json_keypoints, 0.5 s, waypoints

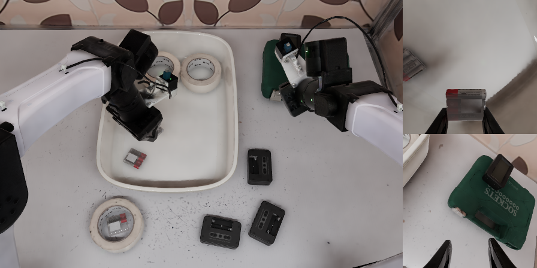R 431 -249 131, 66 -2 -75, 36 -87 34, 42. L 349 89 89, 0 -18 -98, -70 -70 13, 41. Camera 0 2 729, 47 -5 -88, -4 -100 4
{"right": {"points": [351.8, -246.7, 220.6, 420.3, -222.4, 120.2, 442.4, -276.4, 141.3]}, "left": {"points": [349.1, 111.1, 206.9, 327.1, 67.6, 93.1, 370.0, 110.6, 84.9]}}

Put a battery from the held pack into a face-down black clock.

{"right": {"points": [237.6, -172.9, 270.8, 299.1, -138.2, 171.3, 331.4, -138.0, 201.1]}, "left": {"points": [341.6, 118.7, 244.4, 283.1, 51.4, 160.9, 326.1, 39.1, 153.0]}}
